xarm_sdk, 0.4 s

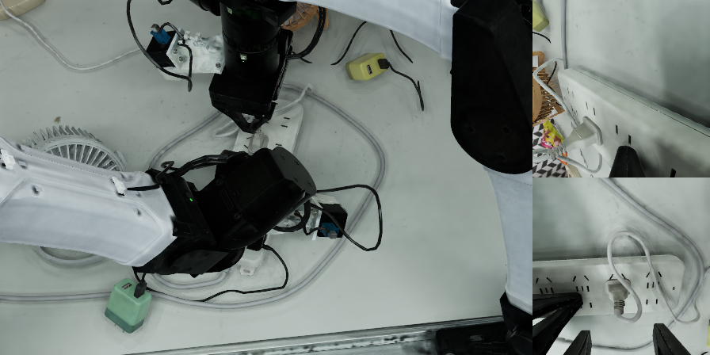R 288 -28 108, 1 1 -100, 93 -36 0, 46. L 230 -25 40, 69 -25 -68, -63 25 -73, 0. Camera -126 -8 701, 48 -4 -88, -10 -100 -1
right.set_servo_cartesian([287.6, -28.5, 107.5, 179.8, -0.9, 69.0])
right.set_gripper_position(423)
left.set_servo_cartesian([230.1, -25.2, 40.3, -132.7, 1.0, -110.4])
left.set_gripper_position(0)

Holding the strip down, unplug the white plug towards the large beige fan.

right.set_servo_cartesian([282.9, -31.8, 107.1, 179.8, 1.1, 69.6])
right.set_gripper_position(420)
left.set_servo_cartesian([229.5, -24.1, 38.4, -133.3, 1.3, -110.7])
